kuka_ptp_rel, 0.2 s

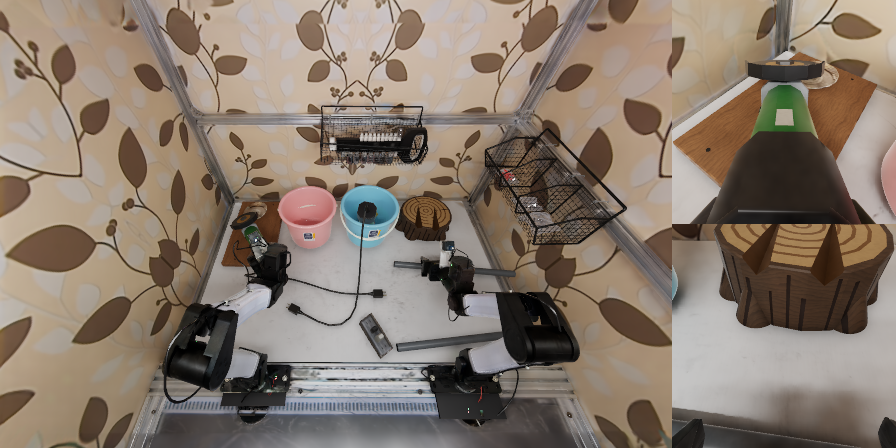R joints 1 86 20 39 0 0, 371 -298 74, 89 2 -46, 3 -100 1, 93. L joints -15 78 31 17 -43 -25, 367 328 143, 79 49 -37, 55 -83 7, 62. Camera -126 64 888, 63 1 -77, 0 -100 -1

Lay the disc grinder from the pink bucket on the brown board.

L: PTP_REL {A1 -0.59, A2 1.67, A3 -1.70, A4 2.34, A5 0.31, A6 -0.70}
L: GRIP(56.5)
